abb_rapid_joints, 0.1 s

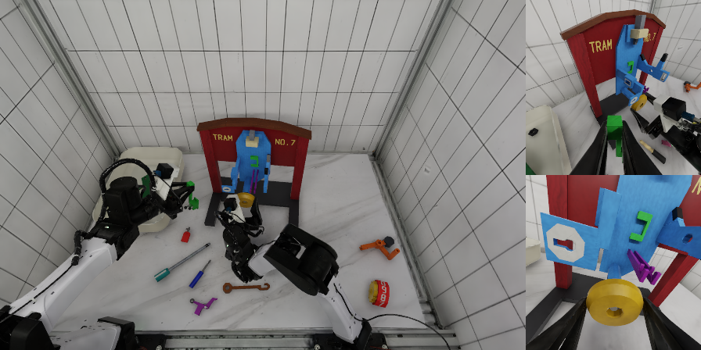R joints 54 124 57 68 61 -16, 396 -6 129, 99 -11 1, -11 -96 26, 71. L joints -12 68 46 5 28 9, 362 150 254, 73 -63 -27, -66 -75 -1, 17. Camera -120 -62 880, 64 0 -76, 0 -100 0
T_ROB_R: MoveAbsJ [54.3,124.2,57.0,67.9,60.9,-15.5], vmax, fine, tool0;
T_ROB_R: g_MoveTo 70.9;
T_ROB_L: MoveAbsJ [-11.7,68.4,46.4,4.7,28.2,9.1], vmax, fine, tool0;
T_ROB_L: g_MoveTo 17.4;

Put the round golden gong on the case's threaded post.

T_ROB_R: MoveAbsJ [54.0,124.4,57.1,67.6,60.7,-15.6], vmax, fine, tool0;
T_ROB_R: g_MoveTo 30.3;
T_ROB_L: g_MoveTo 0.0;
